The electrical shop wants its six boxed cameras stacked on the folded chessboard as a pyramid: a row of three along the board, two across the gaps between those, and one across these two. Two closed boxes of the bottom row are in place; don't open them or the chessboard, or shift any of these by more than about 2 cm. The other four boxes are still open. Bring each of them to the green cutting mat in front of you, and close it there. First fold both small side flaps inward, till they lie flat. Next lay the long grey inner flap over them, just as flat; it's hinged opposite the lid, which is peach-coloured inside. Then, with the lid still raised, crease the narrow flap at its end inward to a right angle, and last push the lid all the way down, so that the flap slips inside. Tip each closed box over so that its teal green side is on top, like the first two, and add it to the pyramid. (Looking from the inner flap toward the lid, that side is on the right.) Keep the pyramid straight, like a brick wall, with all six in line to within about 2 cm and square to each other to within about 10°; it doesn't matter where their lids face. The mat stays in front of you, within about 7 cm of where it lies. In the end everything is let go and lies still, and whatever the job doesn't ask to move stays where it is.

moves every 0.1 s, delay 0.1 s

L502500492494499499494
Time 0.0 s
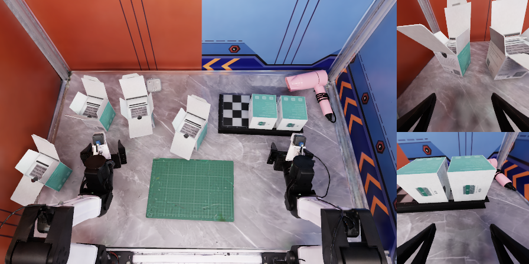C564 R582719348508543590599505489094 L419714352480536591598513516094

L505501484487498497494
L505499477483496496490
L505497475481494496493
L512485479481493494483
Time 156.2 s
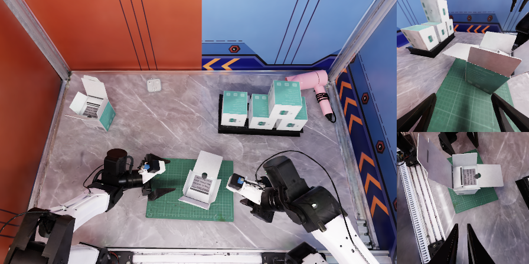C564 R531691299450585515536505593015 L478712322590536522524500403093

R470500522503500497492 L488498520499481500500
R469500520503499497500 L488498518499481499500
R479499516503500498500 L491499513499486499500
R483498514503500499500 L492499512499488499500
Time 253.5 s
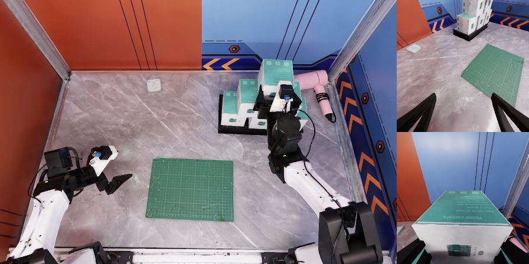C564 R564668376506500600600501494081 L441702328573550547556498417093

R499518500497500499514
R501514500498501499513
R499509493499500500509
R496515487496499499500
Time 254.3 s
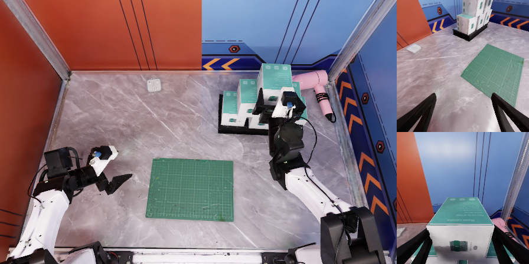C564 R564666370505494600600502495093 L441702328573550547556498417093

R493519472493497498500
R493521469493496498500
R493522469493496498500
R494523480493497498500
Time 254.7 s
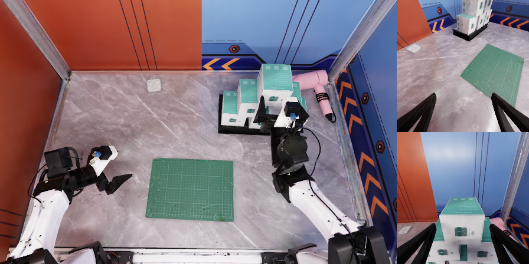C564 R564663361503491600600503497093 L441702328573550547556498417093

R493524485492497498500
R493527487491497497500
R493527485491497497500
R494526486491497497500
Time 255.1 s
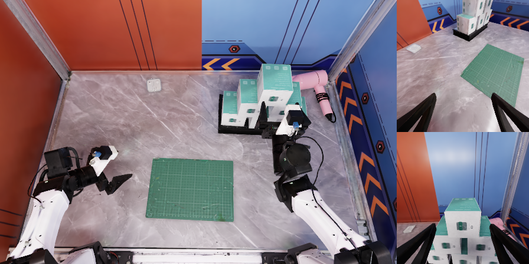C564 R563662357502488599600504499093 L441702328573550547556498417093

R494527489491498497500
R493529490490498497500
R493530490490498497500
R494529490490498497500
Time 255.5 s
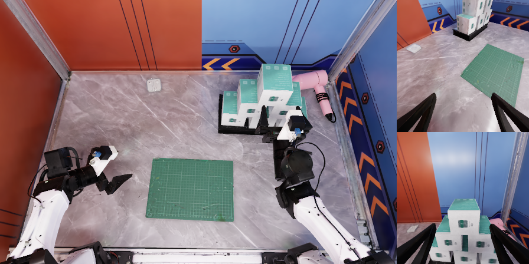C564 R562661353500487599600504501093 L441702328573550547556498417093

R496529493490498497500
R496530496489498497500
R495532499489499496500
R495533500488499496500
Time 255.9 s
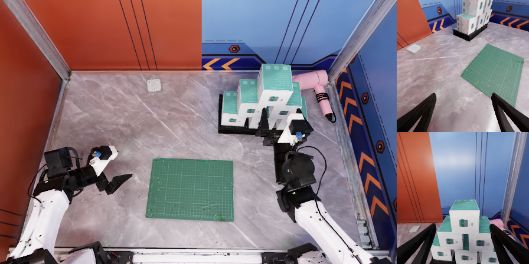C564 R563660352500485599600505501093 L441702328573550547556498417093

R495533500488499496500
R495533500488499496500
R496530500489499496500
R497523501491499497500
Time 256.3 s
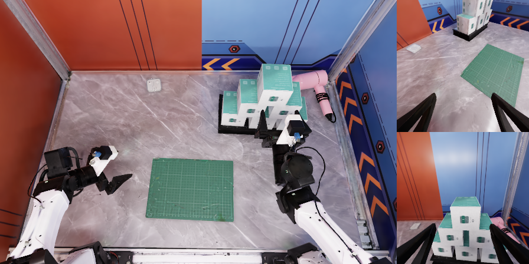C564 R562664351499490599600503502093 L441702328573550547556498417093

R499515501494500498500
R499509501497500499500
R499505500
R500502500
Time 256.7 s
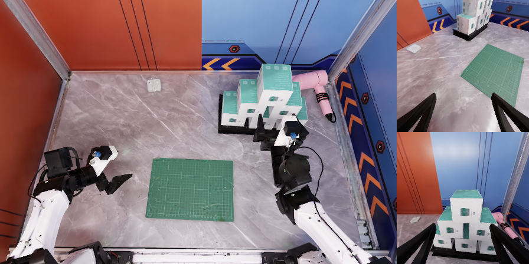C564 R561668351498495600600502502093 L441702328573550547556498417093

hold
hold
hold
hold
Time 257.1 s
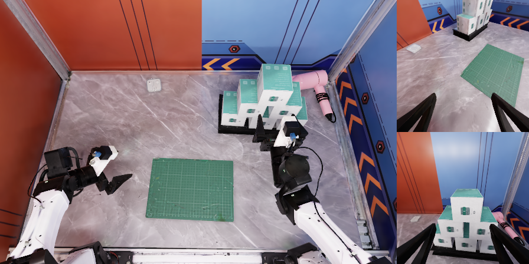C564 R561668351498495600600502502093 L441702328573550547556498417093

hold
hold
hold
hold
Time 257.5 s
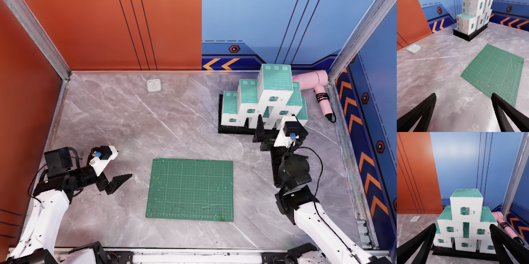C564 R561668351498495600600502502093 L441702328573550547556498417093

hold
hold
hold
hold
